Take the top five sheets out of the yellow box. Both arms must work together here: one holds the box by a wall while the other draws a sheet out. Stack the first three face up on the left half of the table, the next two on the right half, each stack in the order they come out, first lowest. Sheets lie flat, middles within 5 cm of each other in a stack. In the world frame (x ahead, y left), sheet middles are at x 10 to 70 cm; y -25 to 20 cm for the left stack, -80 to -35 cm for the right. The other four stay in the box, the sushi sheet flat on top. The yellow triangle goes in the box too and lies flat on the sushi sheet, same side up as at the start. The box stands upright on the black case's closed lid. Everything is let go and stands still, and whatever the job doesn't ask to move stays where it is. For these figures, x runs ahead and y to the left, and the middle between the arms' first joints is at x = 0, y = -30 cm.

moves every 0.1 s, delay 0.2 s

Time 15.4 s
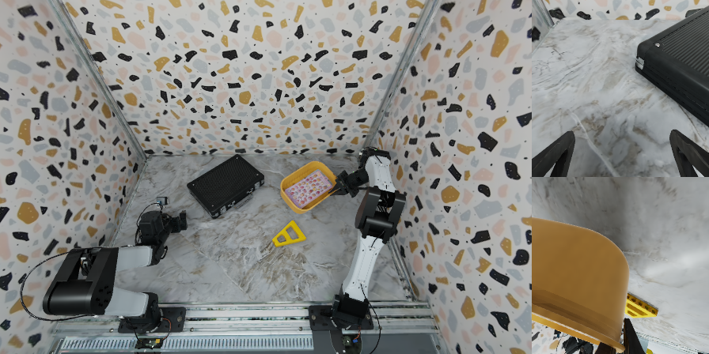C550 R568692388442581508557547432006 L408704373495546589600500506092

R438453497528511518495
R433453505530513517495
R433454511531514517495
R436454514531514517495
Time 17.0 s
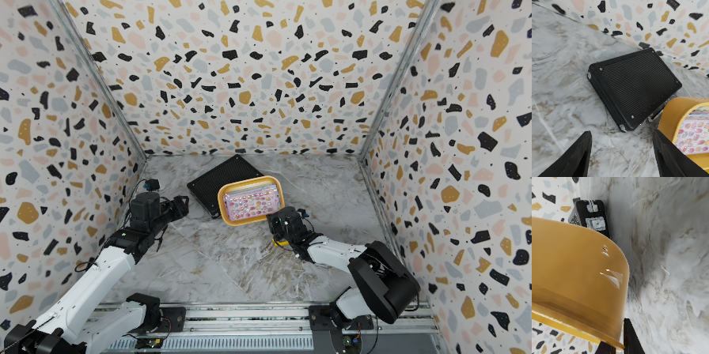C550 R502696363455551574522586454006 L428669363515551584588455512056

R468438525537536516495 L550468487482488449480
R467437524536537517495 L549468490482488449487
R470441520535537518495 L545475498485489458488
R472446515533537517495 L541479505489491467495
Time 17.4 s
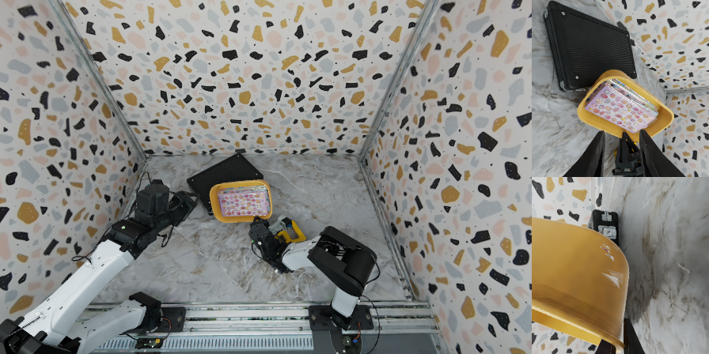C550 R492700364475538589523592467006 L443660359531553579561425526034

R485448512526528518495 L536487515494493479500
R497450510519520518495 L532490523498494487500
R505453507513513517495 L529491530502495492500
R504457508511510516495 L528491533504495494500
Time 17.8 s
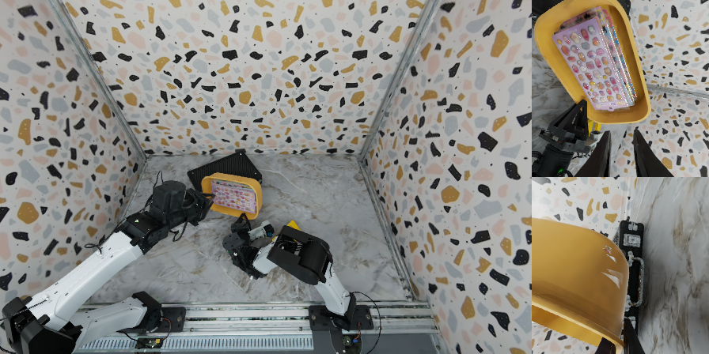C550 R480698366499513599517598487006 L460658359544553572532416543023

R499461507510506515495 L518487525506496495500
R496463507509504515495 L509483517506496495500
R495467506508503514495 L502479510506497496500
R497476504506501511495 L500480507506497497500
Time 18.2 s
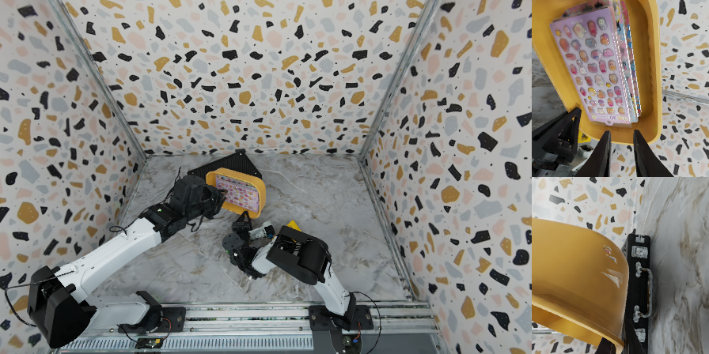C550 R482693367507508599513599492006 L468661366544554572528416546023

R499484502504500508495 L500482506505498497500
R499490501502499505495 L500484506504498497500
R499494500 L500486504504499498500
R498496500 L500490503503499499500
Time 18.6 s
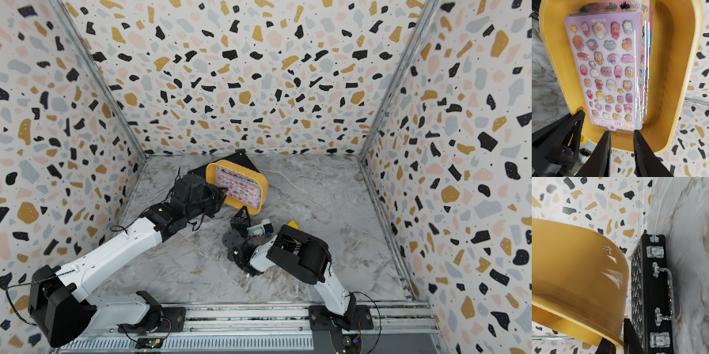C550 R481688369509503600504600497006 L468659367544552574526414544023

R498498500 L500496501
R498500500
R498502500
R498502500
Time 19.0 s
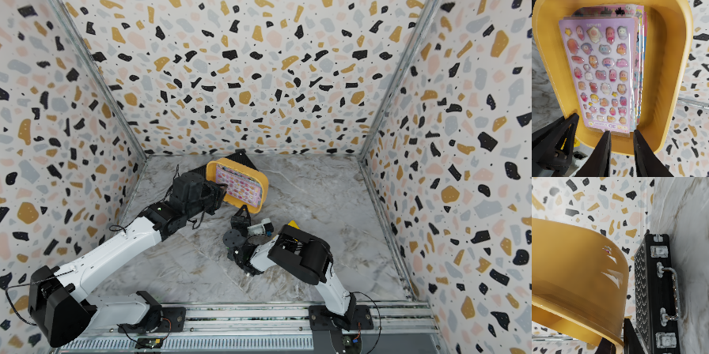C550 R481686369510502600502600498006 L468657368543549576524413542023

R498502500
R499502500
R499502500
hold
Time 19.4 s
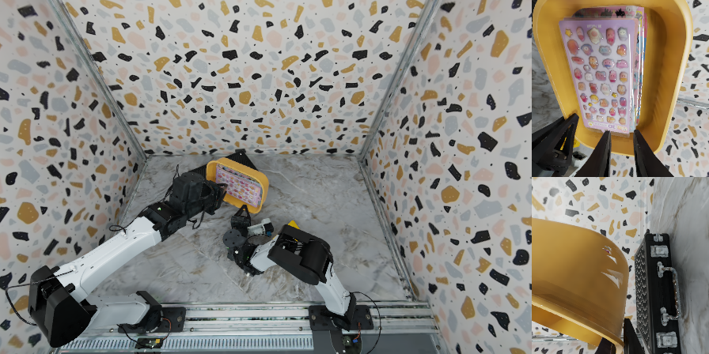C550 R481686369509502600501600498006 L468656368543549576524413542023

hold
hold
hold
hold
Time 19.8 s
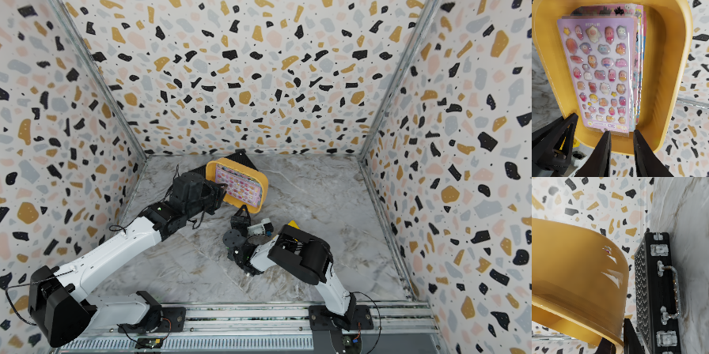C550 R481686369509502600501600498006 L468656368543549576524413542023

hold
hold
hold
hold
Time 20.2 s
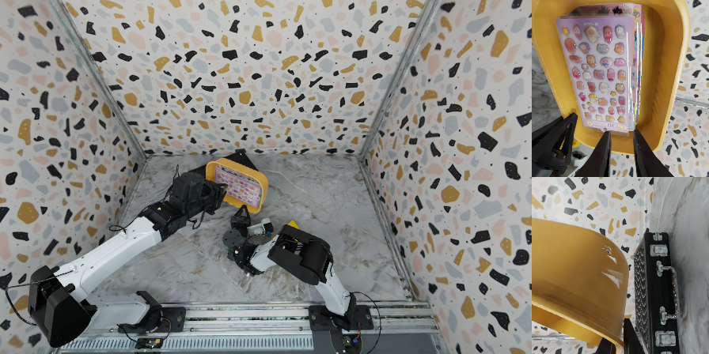C550 R481686369509502600502600497006 L468656368543549576524413542023

L504503508
L508505517501498500500
L512508525501497500500
L513512529501496501500
L513511530501496500500
L512508530502495500500
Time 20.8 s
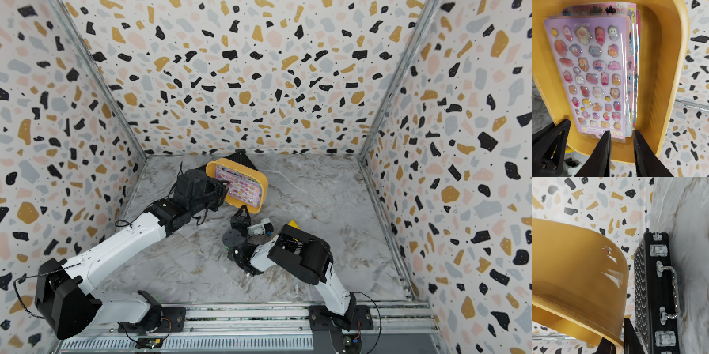C550 R481686369509502600502600497006 L470656371543548577524412542023

L510505526503496499500
L508505521502497499500
L506505516
L506504514
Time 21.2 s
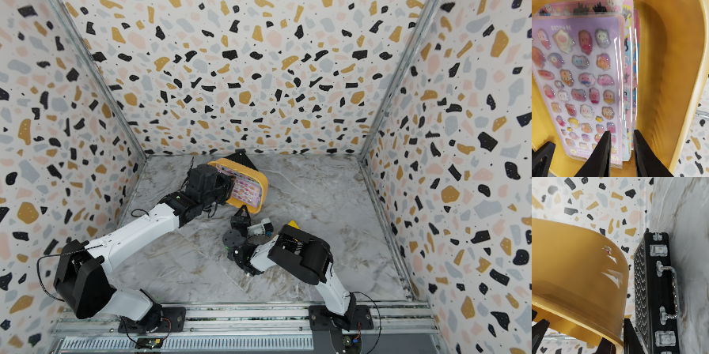C550 R481686369509502600502600497006 L474660380540548578524412542023

L506506513
L505508512
L504509510
L502508507
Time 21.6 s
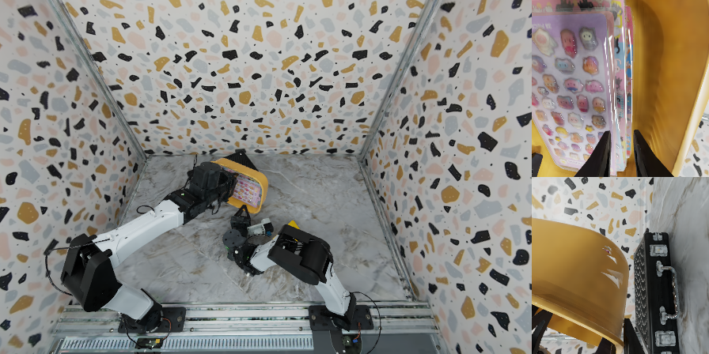C550 R481686369509502600502600497006 L476660383540547579523412541023

L500510503
L499513501
L498518499
L497522498
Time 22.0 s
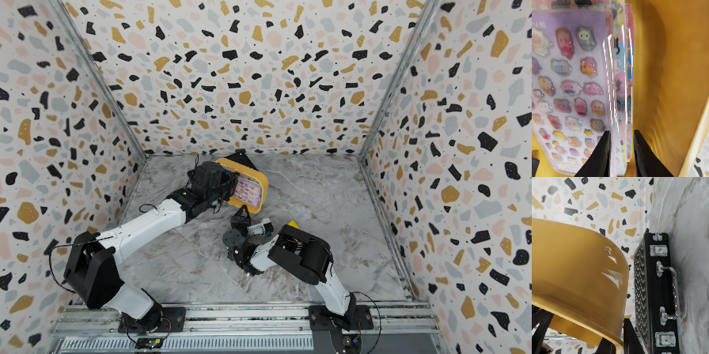C550 R481686369509502600502600497006 L476660384540546579523411540023

L496524496
L496521495
L495520495
L495519494
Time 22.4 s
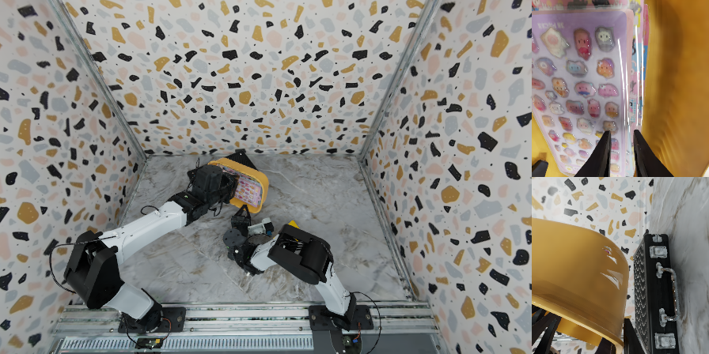C550 R482686369509503600502600497006 L476664384540547579523412540023

L495513494
L495512493
L495513493
L495513493497499501500
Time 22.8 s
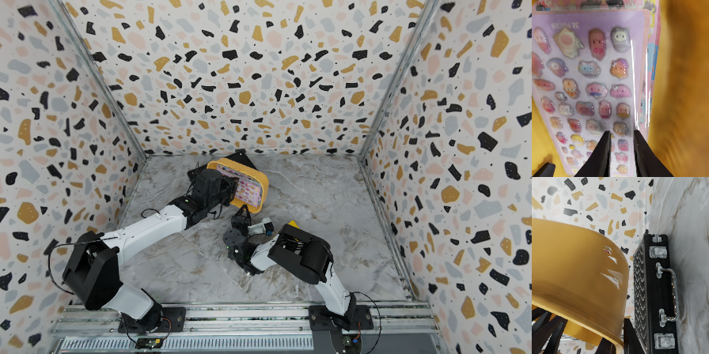C550 R482687369509503600502600497006 L476666383540545580522411539023

L493513490497499501500
L492512487497499501500
L490512484497499501500
L490513483497499501500
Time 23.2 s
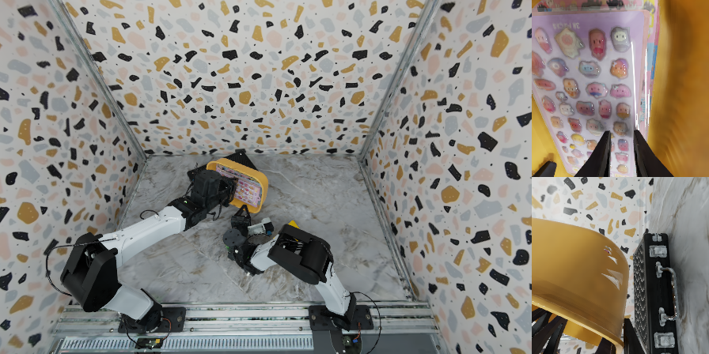C550 R481687369509503600502600497006 L475666382540544580522410539023

L489514482496499502500
L489514482496499502500
L489516482496499502500
L489518482495499502500
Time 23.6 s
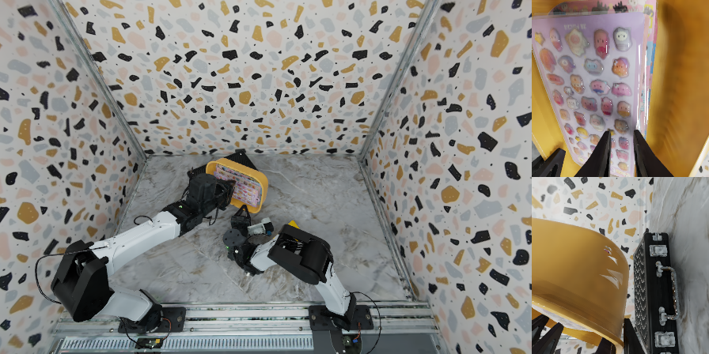C550 R481686369509503600502600497006 L473665378540543581521410537023

L489520482495499502500
L489521482495499502500
L489522482495499502500
L490522484495499502500
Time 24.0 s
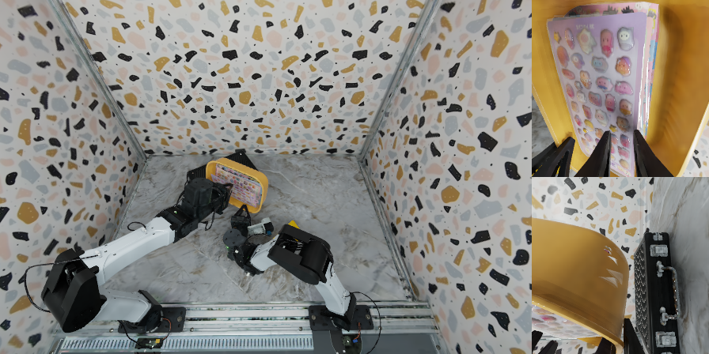C550 R481686369509502600501600497006 L471664374540543581521410537023

L493521488495499502500
L494520492495499502500
L496518495495499502508
L497515496495499502508
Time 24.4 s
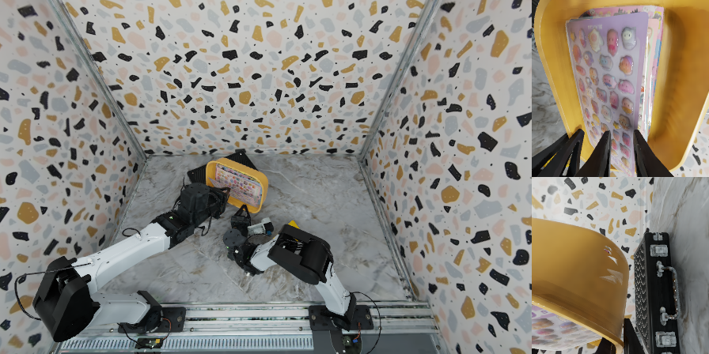C550 R481686369509502600501600497006 L469665371540542581521409537023

L497512497495499502517
L498508499496499502513
L499503501496499501520
L500498503497499501513
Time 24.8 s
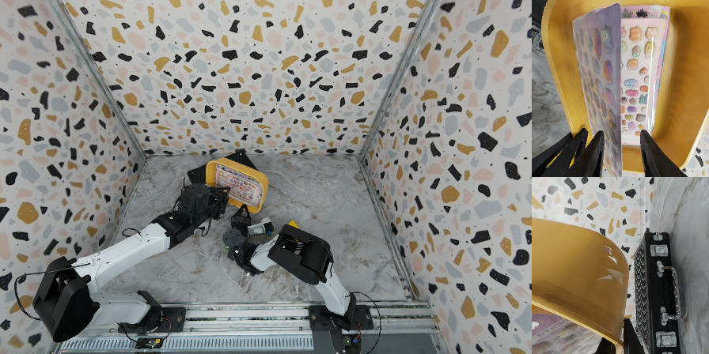C550 R481686369509502600501600498006 L469666370539544581522410538039

L500500503497499500511
L500505502497499501505
L500511500496499502500
L500511500495500502500
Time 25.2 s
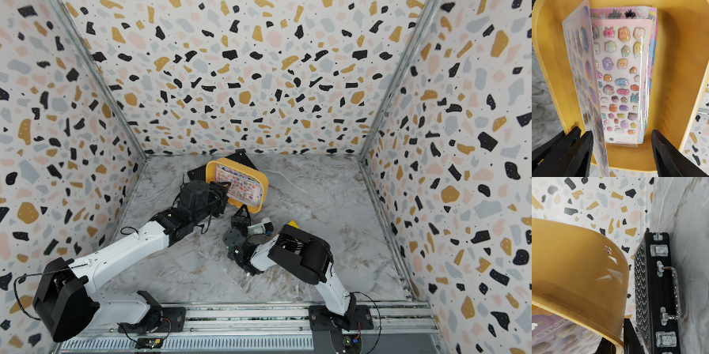C550 R481686369509502600501600498006 L469663371540544581522410538058

L499512501490499504496
L499514500486499506500
L500517498482499508493
L498522495479499510495
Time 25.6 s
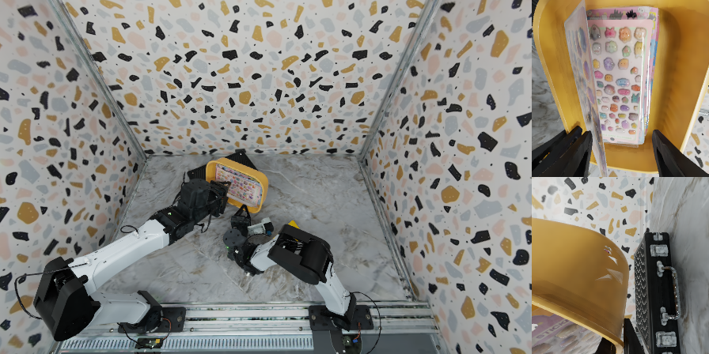C550 R481686369509502600501600498006 L469663371539546580523411540059

L496527493476500511493
L495529491475500512495
L494531490474500512493
L493531490474499512495
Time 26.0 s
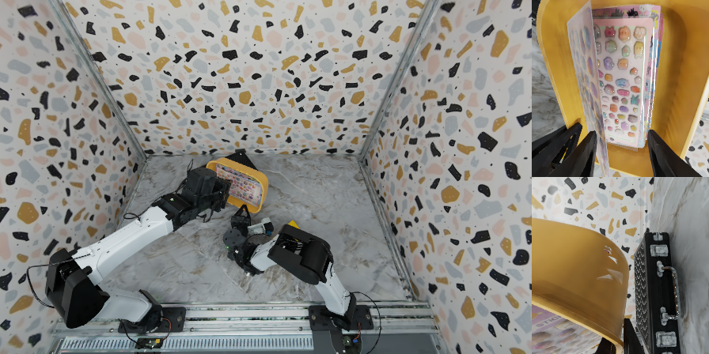C550 R481686369509502600501600498006 L470661372535557574528418550050

L492530489474498512493
L490530488474498512495
L489527488479498509500
L489525488484498507500
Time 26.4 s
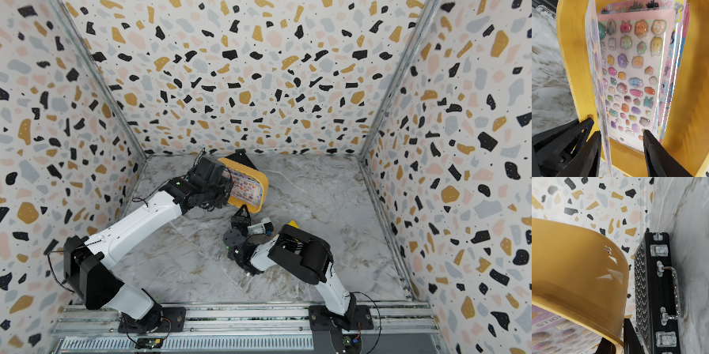C550 R481686369509502600501600498006 L471663372530572562535431563041

L489523489488498505500
L492518493491498503500
L494515496493498502500
L495514498494498501500
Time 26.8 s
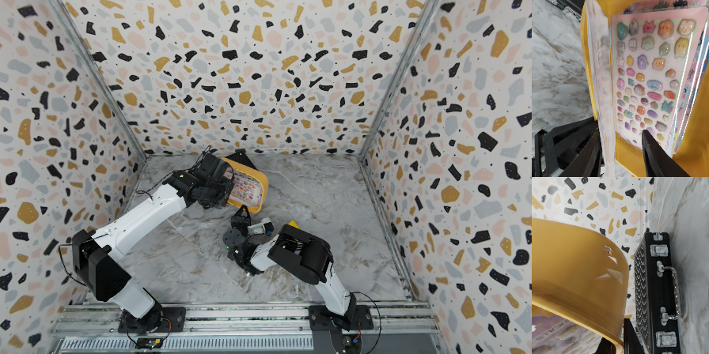C550 R481686369509502600501600498006 L470666370524581553539442571039

L496512498495499501500
L498508498497499501500
L499505498
L500503499
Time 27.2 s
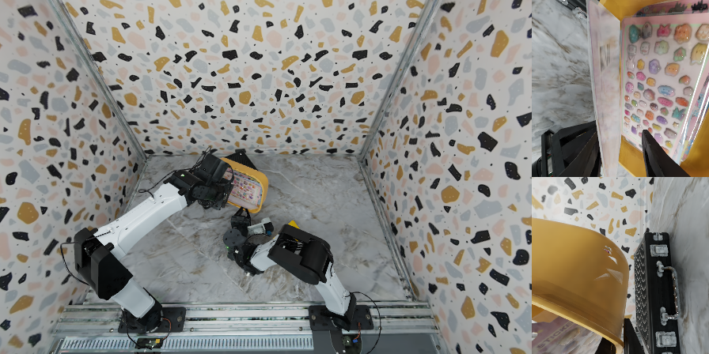C550 R481686369509502600501600497006 L468669370523584549539446574039

L500503499
L500503499
L500502500
L500502500
L500502500
L500502500
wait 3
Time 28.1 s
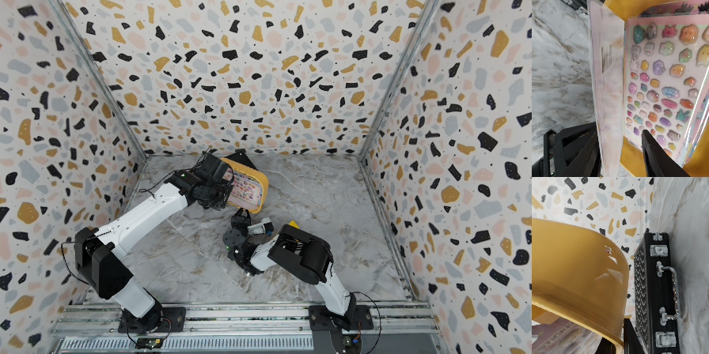C550 R481686369509502600502600497006 L468669369522584549538447575039

hold
hold
L500500500500500500461
L500500500500500500461
L500500500500500500483
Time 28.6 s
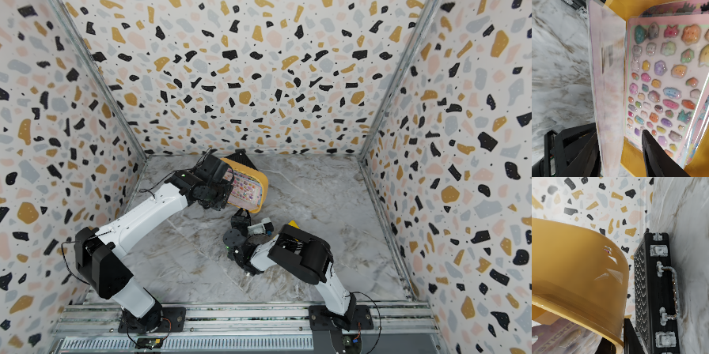C550 R481686369509502600502600497006 L468670369522585548539447575039

hold
hold
hold
hold
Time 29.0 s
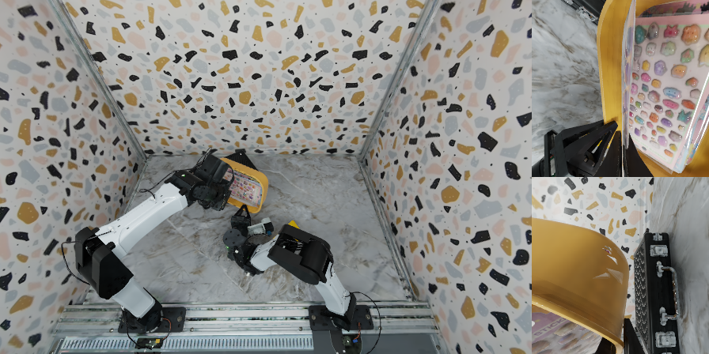C550 R481686369509502600502600497006 L468670369522585548539447575004

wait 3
L497489494
L494479488
L491469482
L489458479
L482455475504502501497
L475455474505504504497
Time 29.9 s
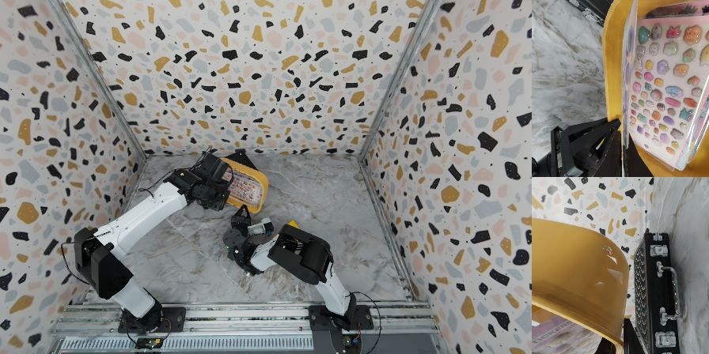C550 R481686369509502600502600497006 L467668367521586546539449576004

L462463475508510510497
L454469477511516516497
L446481481514522524497
L443491484516527530497
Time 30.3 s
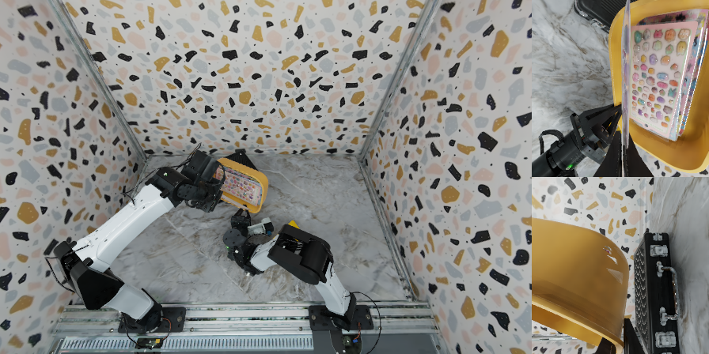C550 R481686369509502600502600497006 L461658361520585549546448572004

L445500490518533536497
L448504497521537539497
L451504503524540541497
L454502507526542541497
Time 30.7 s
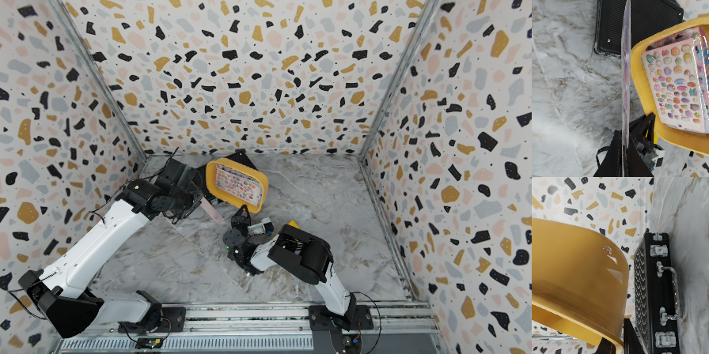C550 R481686369509502600502600497006 L444659355511583555574457551004

L456501512527542542497
L459501515526542543497
L462506519522541546497
L464509522519539549497
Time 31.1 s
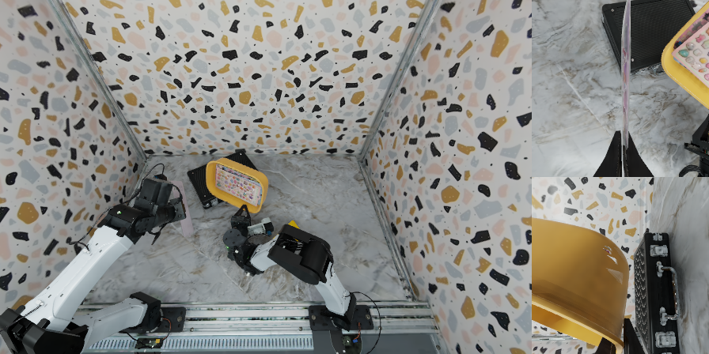C550 R481686369509502600502600497006 L429666353503577563597481518004

L465513526517538552497
L464515528517537553497
L463513530518536553497
L463510532519536554497
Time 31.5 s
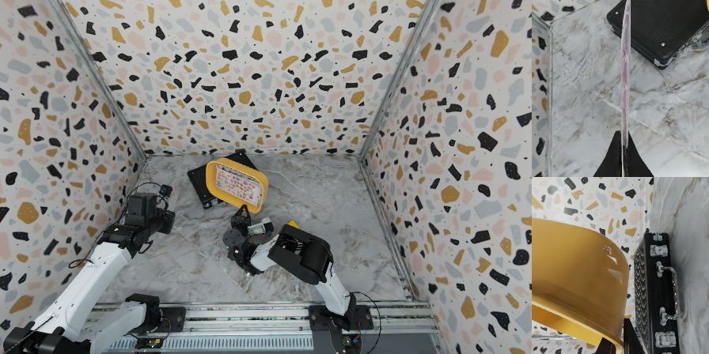C550 R481686369509502600502600497006 L412680356493570571593531479004

L465508535520537554497
L465507537521537555497
L472504535521534550497
L479497534522531545497
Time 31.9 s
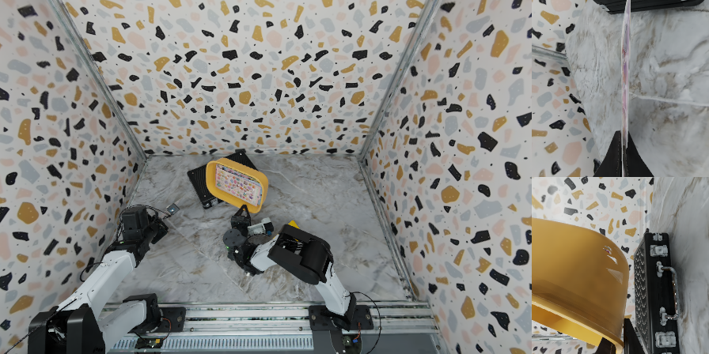C550 R481686369509502600502600497006 L398696360485563576558568455004

L490488532522524533497
L496485528521518523497
L500487521518512514497
L501491517515509510497
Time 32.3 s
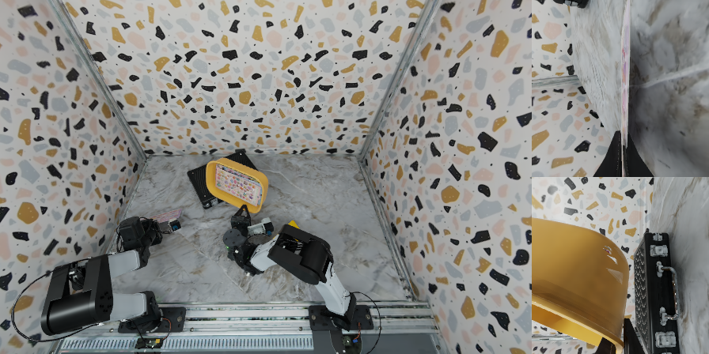C550 R481686369509502600502600497006 L390708365485554583519584449004

L501493513513506506497
L501494510510504503497
L501497506508503502497
L501501504506503501497
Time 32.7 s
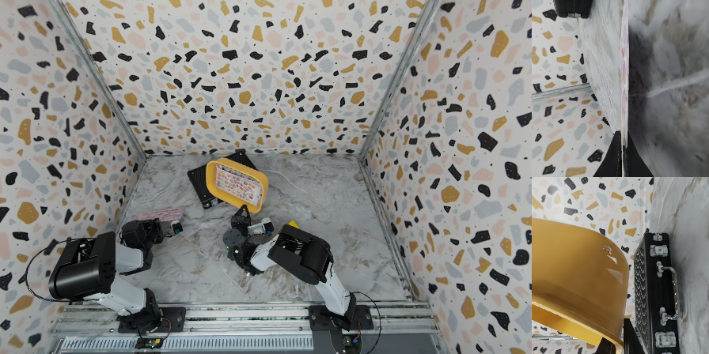C550 R481686369509502600502600497006 L390710369487545588507589456004

L501504503504503501497
L501507501503502501497
L502506500
L502505498
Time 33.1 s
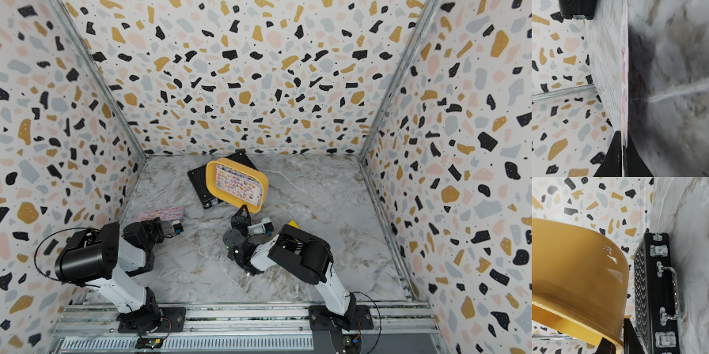C550 R481686369509502600502600497006 L390711370487540591506592460004

L502505498
L502505498
L502505498
L502505498
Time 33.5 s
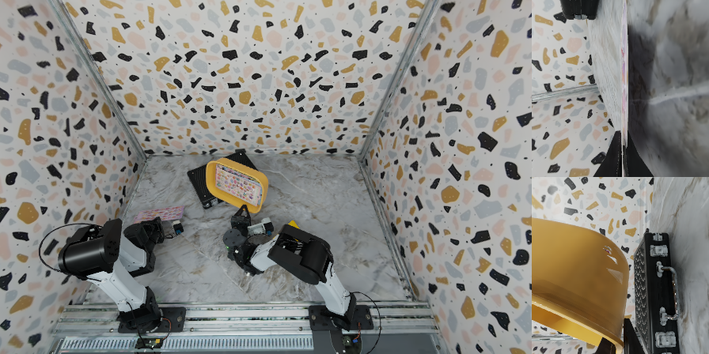C550 R481686369509502600502600497006 L390712370487538592505593463004

L502505498
L502504498
L502504498
L502504498498502499497
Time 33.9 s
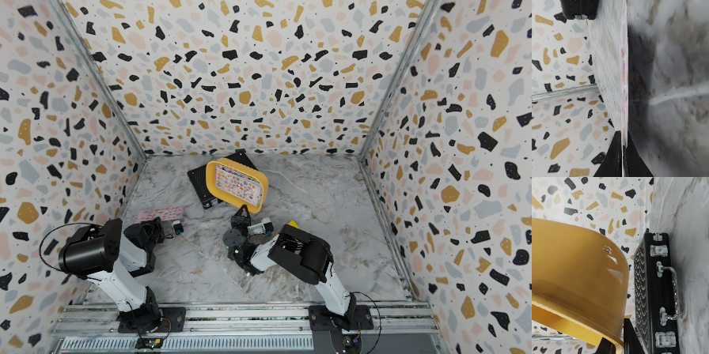C550 R481686369509502600502600497006 L390712370487537592505593463004

L502504498
L502504498
L502504498
L502504498
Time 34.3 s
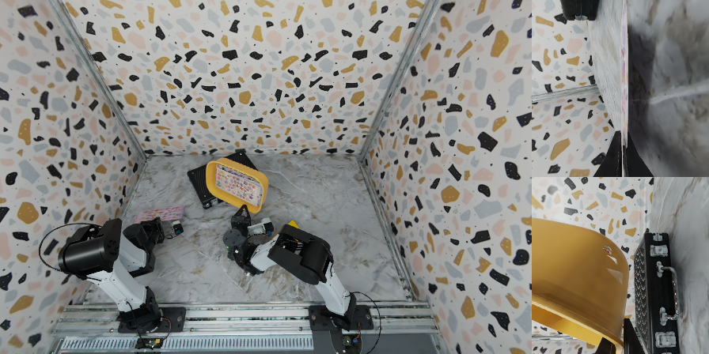C550 R481686369509502600502600497006 L390712370488537592505593463004

L502504498
L503505494493500498522
L503505489488500498522
L503501486486500498516
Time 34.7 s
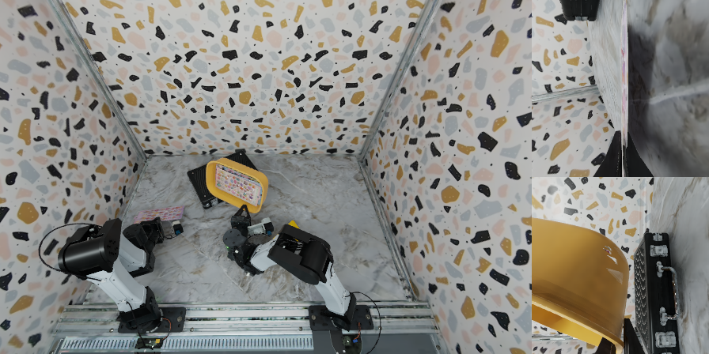C550 R481686369509502600502600497006 L390712370488539591505592462006

L500492490488499499500
L498492492488499499500
L496492494488498499500
L496486493490496498500
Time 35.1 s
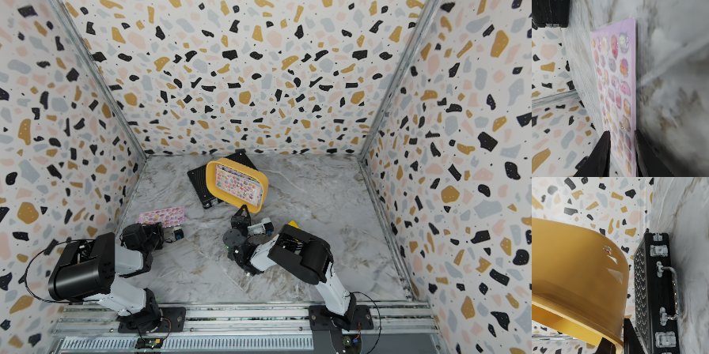C550 R481686369509502600502600497006 L392716364492555583507583445024

L495480492491494496500
L494465493496491492500
L494451497501487489500
L499440500504482482500
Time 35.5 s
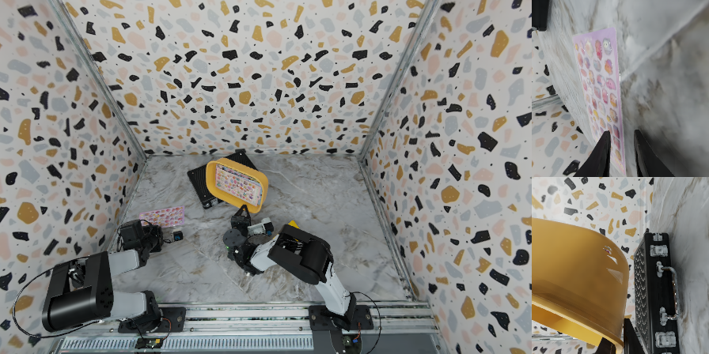C550 R481686369509502600502600497006 L394716359495567574509574434024

L507436501505478477500
L521434502505472468500
L533433503505467461500
L537432503504462456500
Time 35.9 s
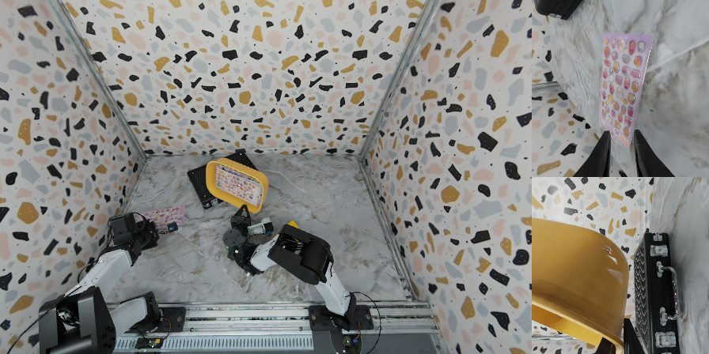C550 R481686369509502600502600497006 L395701356496570571531569434024

L536430503504458453500
L535430504505456452500
L535429504506454452500
L537432507506454451500
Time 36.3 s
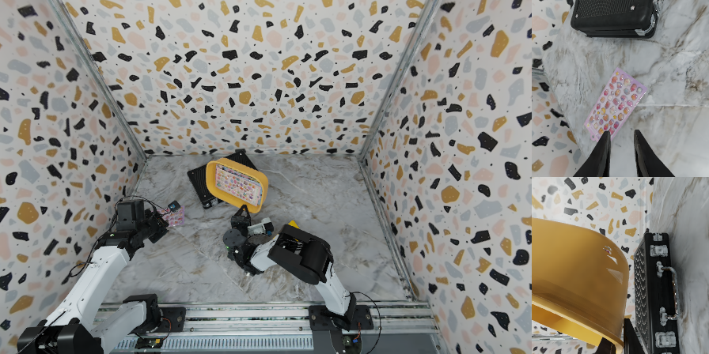C550 R481686369509502600502600497006 L411685355505573568570546446024

L539433510506453450500
L540441515502454445500
L541448518500456441500
L544453521499457437500
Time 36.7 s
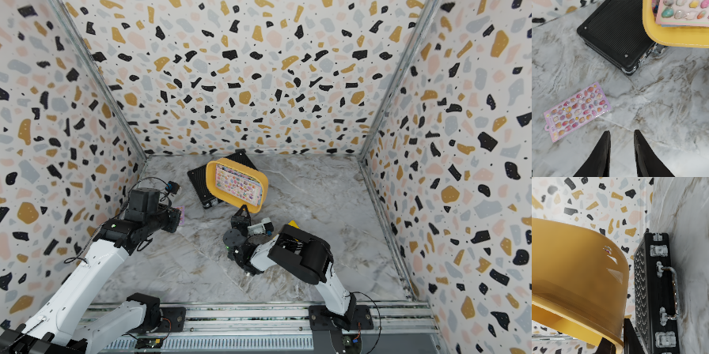C550 R481686369509502600502600497006 L427670354513573568596507474024

L550454522500459435500
L556453525501461433500
L559449529503461431500
L555449534506465438500
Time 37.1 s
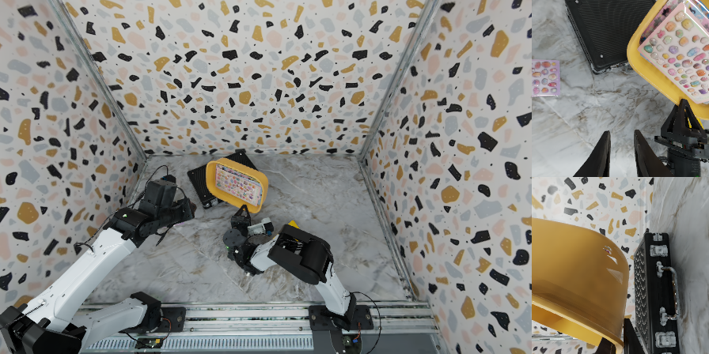C550 R481686369509502600502600497006 L439666354521573565593465510024

L551452537508469445500
L544459540509473454500
L539466541509476461500
L525466534511482471500
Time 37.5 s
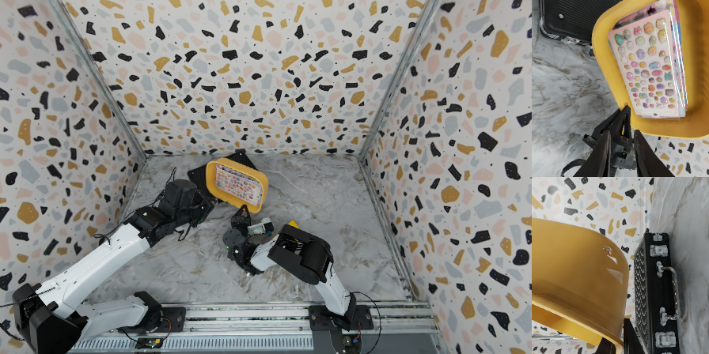C550 R481686369509502600502600497006 L458664357536565567558429539024

L513464526512487479500
L505461519513490484500
L502461517513492487500
L502464515513493490500
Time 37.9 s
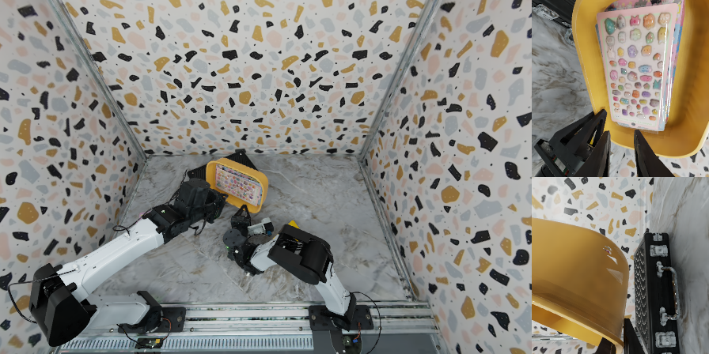C550 R481686369509502600502600497006 L467665364539559571534419549024

L501465514513494491500
L502468513512495492500
L502471510510497493500
L503476507508498494500
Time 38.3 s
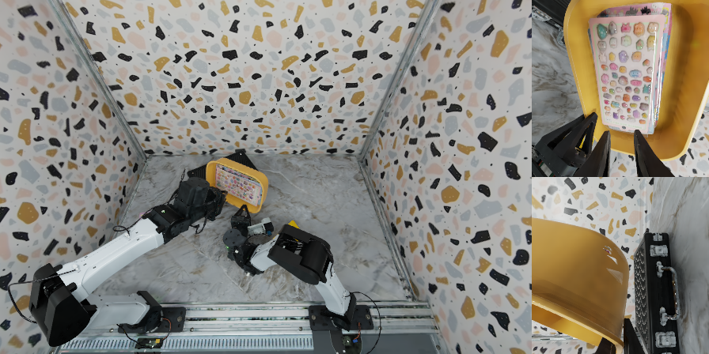C550 R481686369509502600502600497006 L467663365538556574529417548024

L503480504506500496500
L502486502504500497500
L502491501
L501496500
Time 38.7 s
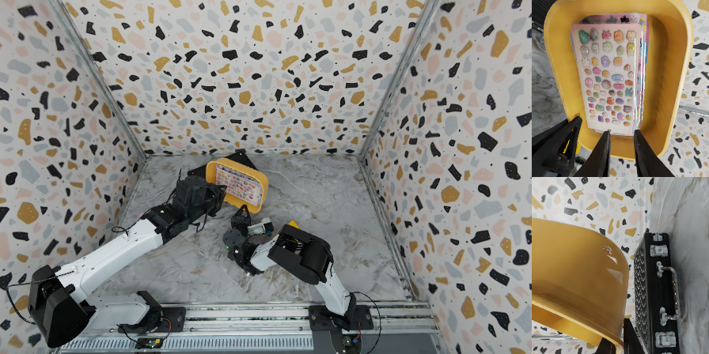C550 R481686369509502600502600497006 L467657368537548579523412542024

hold
hold
L501502499
L501502499
